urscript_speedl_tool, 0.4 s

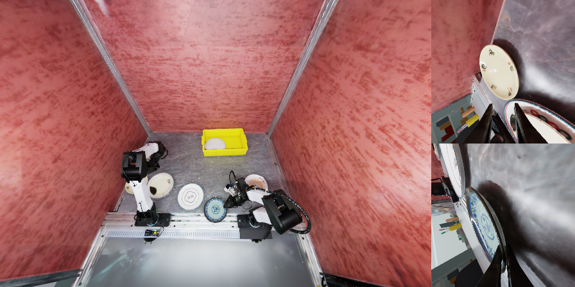R 73 904 208, -72 66 -23, 63 75 19, 5. L -481 844 413, -58 71 -39, 60 70 38, 32. Camera 924, 1 78 63, 100 -1 0

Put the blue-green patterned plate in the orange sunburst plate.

speedl(in_tool([-0.008, -0.072, -0.113, 0.00, 0.02, -0.01]), a=5) # right
rq_move(255) # right
speedl(in_tool([0.043, 0.033, 0.018, -0.04, -0.25, -0.28]), a=5) # left
rq_move(164) # left
